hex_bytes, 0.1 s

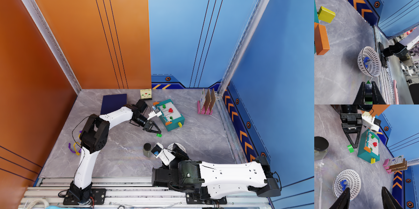R 70 654 287, -7 47 88, 60 -69 41, 47. L 10 763 446, 84 34 -42, -2 -75 -66, 9. Camera 879, 0 76 65, 100 0 0

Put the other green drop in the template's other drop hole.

8157E27FF81682D7E77AA81D83B7F18007E571CFFF
